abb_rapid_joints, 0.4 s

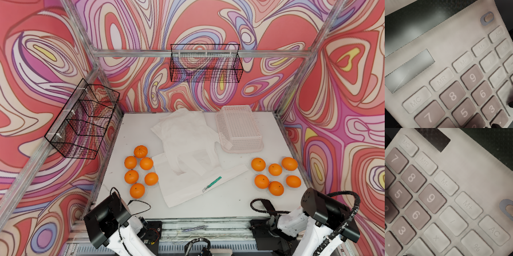R joints 146 85 49 -40 29 104, -184 -78 66, 12 52 -85, 62 -70 -34, 63. L joints -135 87 50 -30 -27 -98, -175 17 75, 8 -56 -82, -52 -73 45, 63. Camera -119 65 881, 63 -1 -77, -1 -100 0
T_ROB_R: MoveAbsJ [145.8,85.1,48.6,-40.3,29.0,104.4], vmax, fine, tool0;
T_ROB_R: g_MoveTo 63.1;
T_ROB_L: MoveAbsJ [-135.1,87.0,49.9,-29.5,-26.6,-98.2], vmax, fine, tool0;
T_ROB_L: g_MoveTo 63.1;

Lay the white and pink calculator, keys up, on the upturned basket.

T_ROB_R: MoveAbsJ [141.3,76.0,44.9,-43.9,36.1,97.4], vmax, fine, tool0;
T_ROB_R: g_MoveTo 63.2;
T_ROB_L: MoveAbsJ [-130.0,80.4,48.3,-33.1,-32.3,-94.2], vmax, fine, tool0;
T_ROB_L: g_MoveTo 63.4;
